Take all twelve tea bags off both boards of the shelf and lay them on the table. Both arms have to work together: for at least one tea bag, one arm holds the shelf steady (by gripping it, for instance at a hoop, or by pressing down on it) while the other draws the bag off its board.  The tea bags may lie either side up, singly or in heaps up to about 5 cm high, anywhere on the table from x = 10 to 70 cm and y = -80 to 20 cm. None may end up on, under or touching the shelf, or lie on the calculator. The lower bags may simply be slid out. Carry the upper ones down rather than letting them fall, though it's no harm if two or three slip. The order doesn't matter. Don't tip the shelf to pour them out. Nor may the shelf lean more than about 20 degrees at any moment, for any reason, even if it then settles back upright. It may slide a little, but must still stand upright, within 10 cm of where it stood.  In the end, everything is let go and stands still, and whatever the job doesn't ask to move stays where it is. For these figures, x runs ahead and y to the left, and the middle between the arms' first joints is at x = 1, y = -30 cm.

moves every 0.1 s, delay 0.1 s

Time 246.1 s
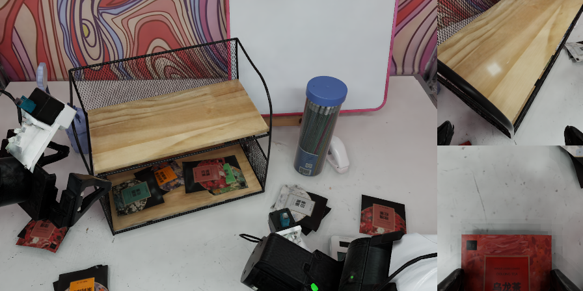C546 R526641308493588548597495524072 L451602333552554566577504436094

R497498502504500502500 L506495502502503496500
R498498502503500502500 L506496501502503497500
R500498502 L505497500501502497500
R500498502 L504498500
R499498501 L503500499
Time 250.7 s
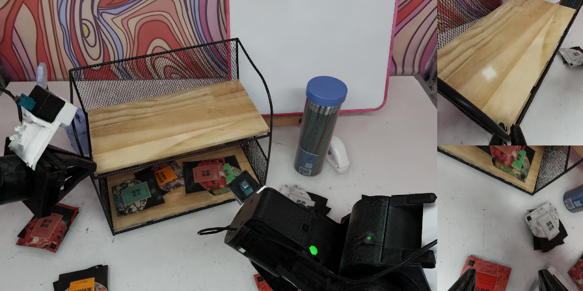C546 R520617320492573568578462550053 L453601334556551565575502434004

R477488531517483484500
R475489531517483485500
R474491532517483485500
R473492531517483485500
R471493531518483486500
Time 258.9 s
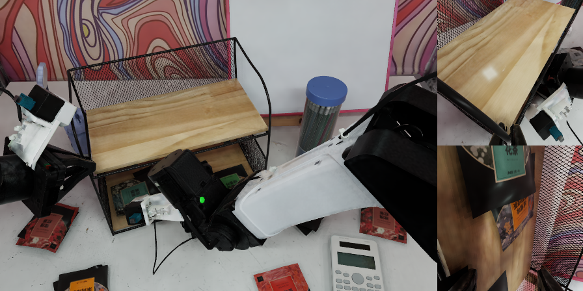C546 R484631356476556580485417554051 L453601334556551566575502434004

R509518472493499497500
R509520472493498497500
R510519469493497496500
R511517466493497495500
R511516464493497495500
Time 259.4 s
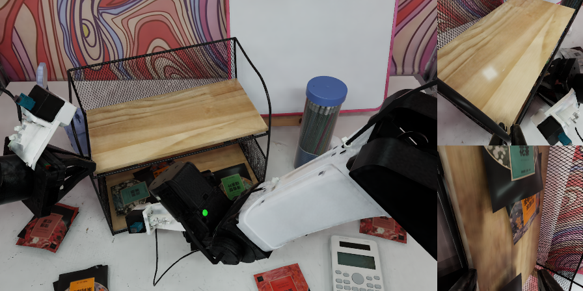C546 R485633351477556579486417555051 L453601334556551566575502434004

R508505469495498498500
R508499471495497498500
R508493475495497498500
R507485479497497498500
R505476483499498500500
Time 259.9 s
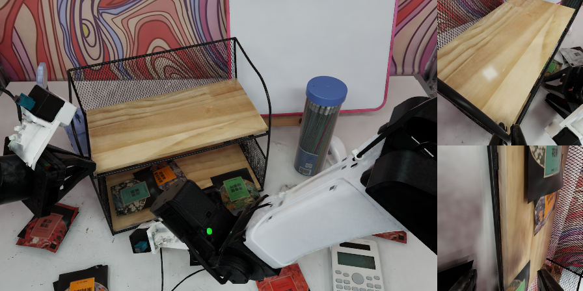C546 R487634345478559577484420557051 L453601334556551566575503434004

R503465486503498502500
R499454489507499505500
R507454503512499509500
R518458517516500510500
R519467520516500510500
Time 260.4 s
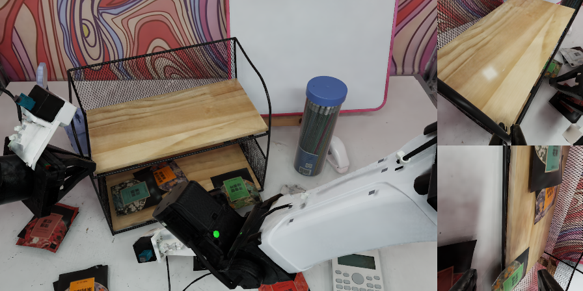C546 R491630340478561576478421557052 L453601334556551566575503434004

R518468527517500511500
R509463527518499514500
R506461526518498515500
R501460523517498515500
R491461521515497514500
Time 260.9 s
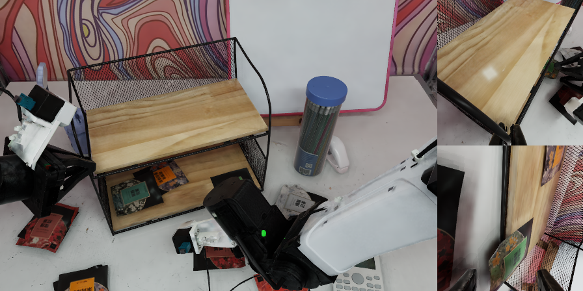C546 R504632347480554582479416550052 L453601334556551566575503434004

R484465519514497513500
R483470518512497512500
R484475516511498510500
R485473516510498510500
R483470516511499511500
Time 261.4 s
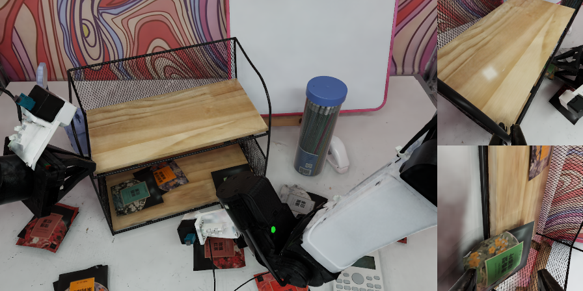C546 R504632352477548585481412544052 L453601334556551566575503434004

R483468517511499511500
R483469516510499511500
R486471513509499510500
R487472510508499509500
R488472508508499509500
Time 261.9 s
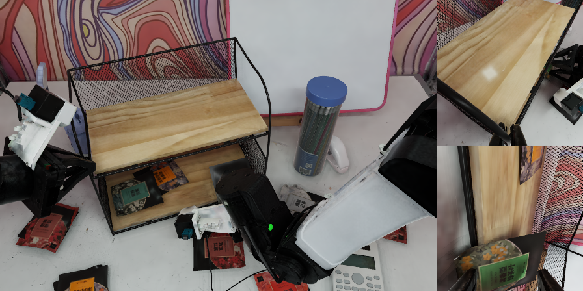C546 R502632355475544586483410541052 L453601334556551566575503434004

R489472508507499509500
R489472508507499509500
R489473508507500509500
R490474507507500508500
R492477505506500507500
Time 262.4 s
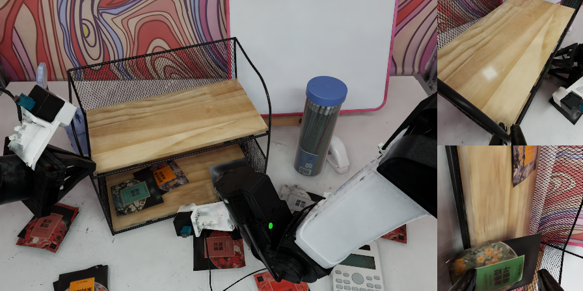C546 R501630356474542587485409539052 L453601334556551566575503434004

R495483503504500504500
R498488501502500502500
R498491500
R499495500
hold
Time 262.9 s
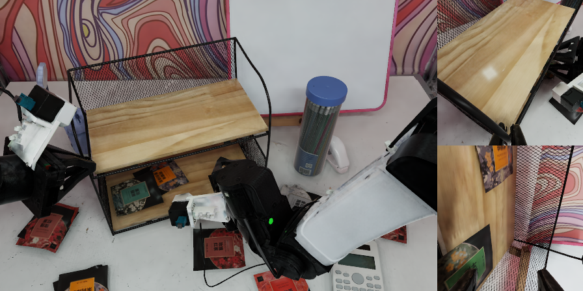C546 R500625357471537589490407535052 L453601334556551566575503434004

R502502499
R502503499
R502503499
R502503499
R502503499
R502503499
R502502500
hold
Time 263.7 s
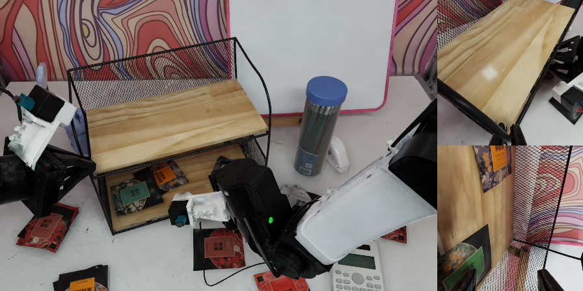C546 R500625357472537589490407535052 L453601334556551566575503434004

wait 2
R500501511501500501500
R499502522502499501500
R497502530
R495505534
R493508529
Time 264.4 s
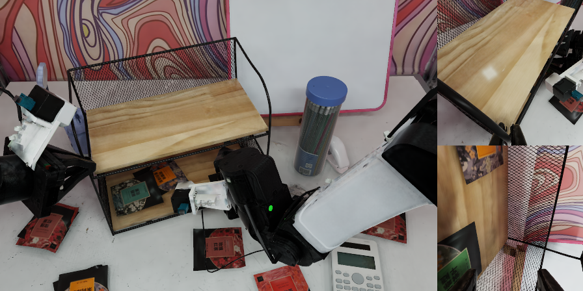C546 R501624364473535590490406534052 L453601334556551566575503434004

R492509525499496500500
R492509519498496500500
R493513514496497499500
R494517509494497498500
R494515507495498498500
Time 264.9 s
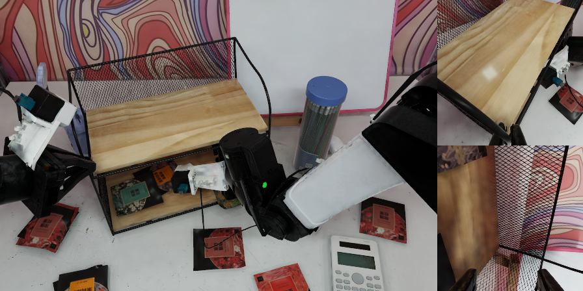C546 R500624372472535589490406534052 L453601334556551566575503434004

R496516505496498499500
R497521503496498499500
R498524502495498498500
R498524501496498499500
R497520501497498500500
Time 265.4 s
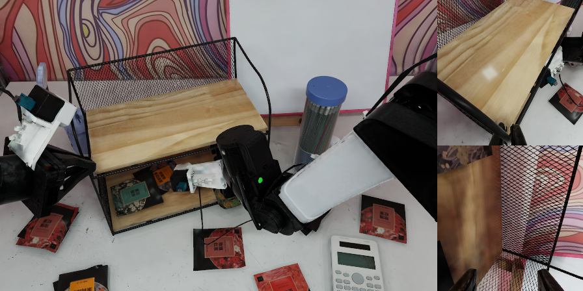C546 R499626374473538588489407536052 L453601334556551566575503434004

R498519501
R498515501
R498512502
R498509502
R497509501
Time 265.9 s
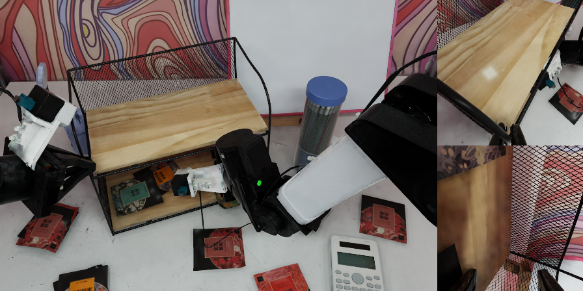C546 R499629374473540588488408538052 L453601334556551566575503434004

R497510501
R498510501
R498509501
R499506500
R499506499
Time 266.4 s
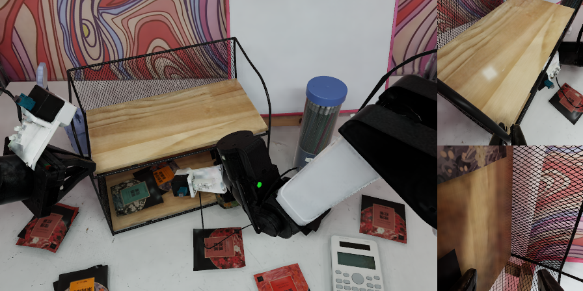C546 R499630374472538588489408537052 L453601334556551566575503434004

R500506498
R500505498
R500505498
R500505498
R500505498
R501505498
R501505498
R501504498
R501504498
R501504498
R501504498
R501504498
R501504498
R501504498
R501504498
R501504498
R502505495495500497500
R504506492491500496500
R507505488488500495500
R511505485485500494500
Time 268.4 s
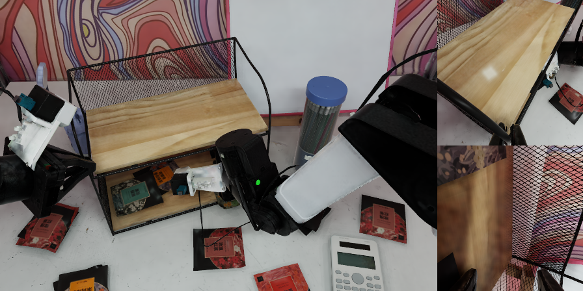C546 R498630375472541587489409540052 L453601334556551566575503434004

R516506480486500494500
R519506477487501494500
R523506472489501494500
R527507468490501494500
R526506468492501495500
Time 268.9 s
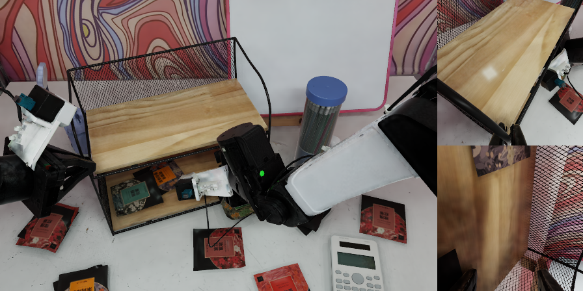C546 R502631368473554579485416552052 L453601334556551566575503434004

R523507470493501496500
R519508475495502497500
R516510477496502497500
R512512482497501497500
R511515484497501496500
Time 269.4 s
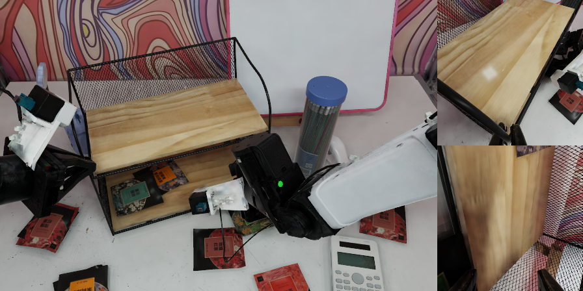C546 R508633360474560576484420558051 L453601334556551566575503434004

R507505487
R509506482
R511506478
R512506476
R512502477498501498500
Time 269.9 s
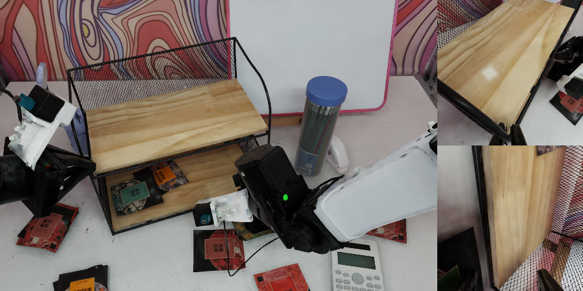C546 R509634356475560576484420557051 L453601334556551566575503434004

R512498480498501497500
R510492484498501497500
R509486488
R508475491503501499500
R505464495508501502500
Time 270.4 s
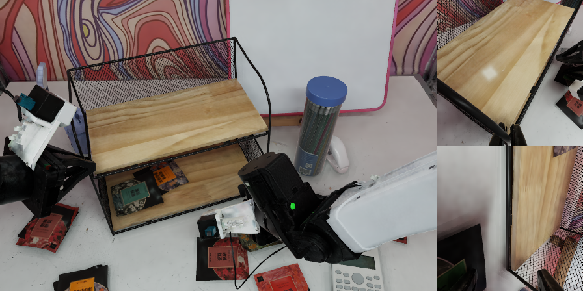C546 R512634349476564573481423561052 L453601334556551566575503434004

R492457498513501505500
R479454502517501507500
R466461503517501507500
R458466506517502509500
R458467511517504510500
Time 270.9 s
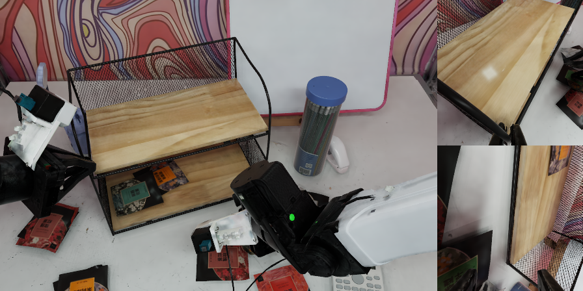C546 R508630343474563574476422558052 L453601334556551566575503434004

R455467513517505512500
R453465512517505513500
R455464512517505513500
R455465512517504514500
R459466513516505513500
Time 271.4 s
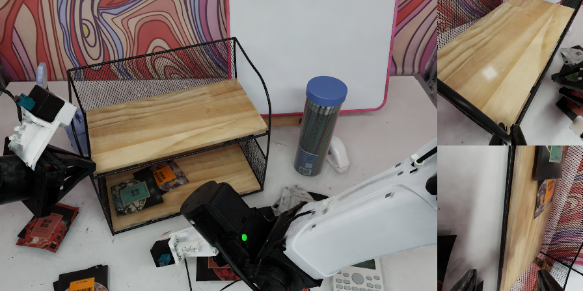C546 R492631341472557577475418551052 L453601334556551566575503434004

R462466513515505513500
R467465512514505513500
R475466517514504513500
R482469521513505513500
R485471523513504513500
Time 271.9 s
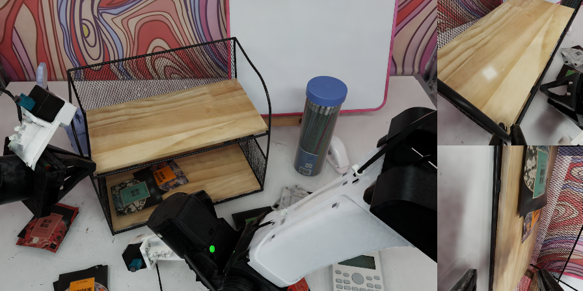C546 R483631342470551581476414545052 L453601334556551566575503434004

R486470522512504512500
R486467523512504512500
R486466524512504512500
R486467523512503512500
R488469521512503511500
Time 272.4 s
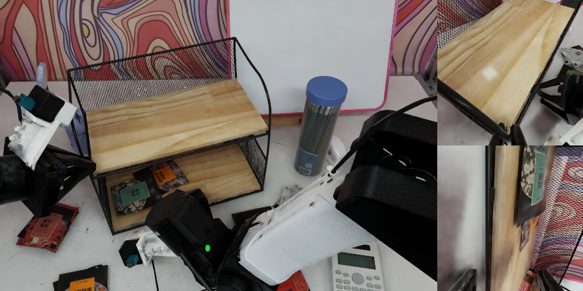C546 R481633345470548582479412543052 L453601334556551566575503434004

R489469518511503510500
R489466516511503510500
R489465514510503511500
R490465514510503511500
R491466513510503510500
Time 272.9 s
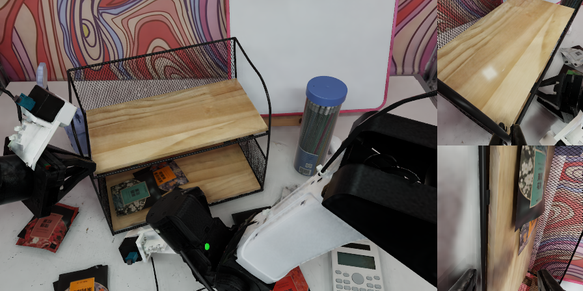C546 R480633347470546583479412542052 L453601334556551566575503434004

R491467513509503510500
R492469512509503510500
R494474509507502508500
R496480506505501506500
R497486503503501505500
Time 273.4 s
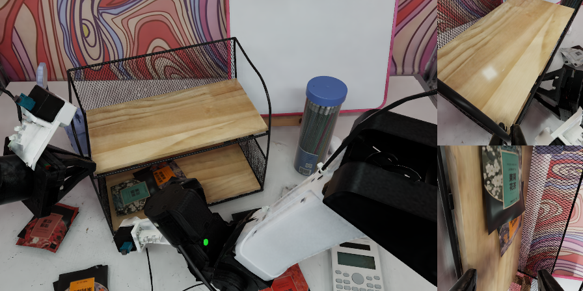C546 R478628349469540586484408537052 L453601334556551566575503434004

R498489502502500504500
R498491501
R499494500
R500498499
hold
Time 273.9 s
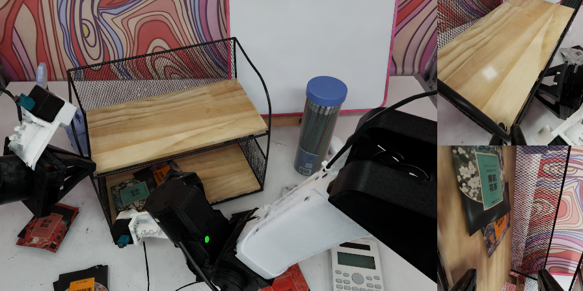C546 R478625350468536588488407534052 L453601334556551566575503434004

R500503499
R501504499
R501503499
R500503499
R500503499
R500503499
R500503499
R501503499
R501503499
R501503499
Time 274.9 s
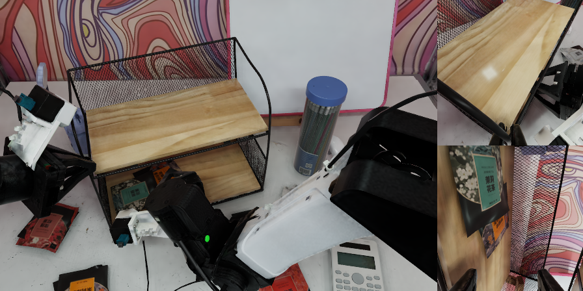C546 R478624350467536587489407534052 L453601334556551566575503434004

R497503510
R493504522501500499500
R489503532
R486507536502500499500
R486512532
R486514528499498497500
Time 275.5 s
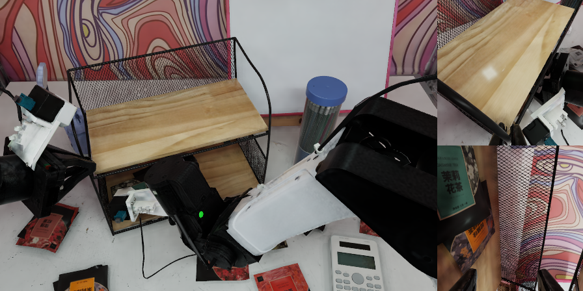C546 R475623360468533589491406532052 L453601334556551566575503434004

R487513526498498497500
R488511525498498497500
R490510520498498498500
R492516514497498497500
R493520511496498496500
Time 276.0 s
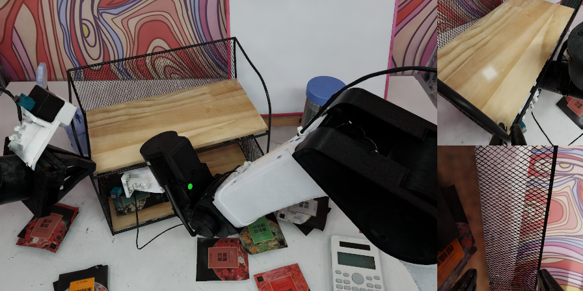C546 R472622371468534588491406533052 L453601334556551566575503434004

R493520508497498496500
R495521506497499496500
R497523504497499496500
R497523503497499496500
R498523502498499497500
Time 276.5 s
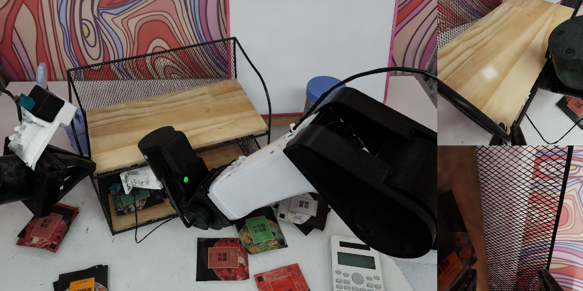C546 R470625374467536587490407535052 L453601334556551566575503434004

R498522501498500497500
R498521500
R498518501
R498514501
R497512501
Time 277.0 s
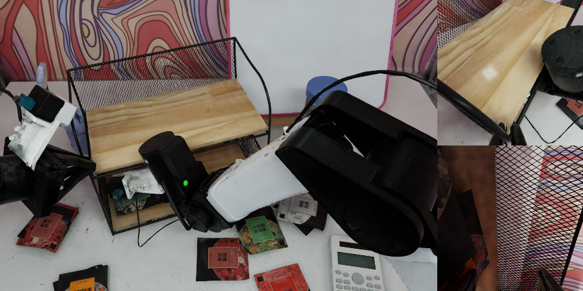C546 R470629374468538587488408536052 L453601334556551566575503434004

R497511501
R497511501
R498511501
R498511500
R500511499
R501511499
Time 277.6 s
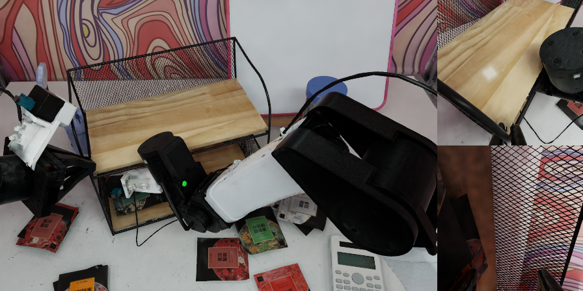C546 R470629374467537587489407535052 L453601334556551566575503434004

R502511499
R503510499498500497500
R504510498498500497500
R504510498498500497500
R505509495497500497500
R506508492496500497500
R506507491496500497500
R506508490496500497500
R507508490497500497500
R508507490497500497500
R509507489497500497500
R509507489497500497500
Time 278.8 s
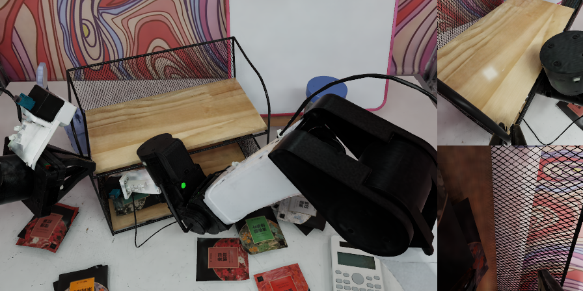C546 R469629374467536587490407535052 L453601334555551566575502434004

R510507488496501497500
R510507488496501496500
R510507488496501496500
R510506487496501496500
R510506486496500497500
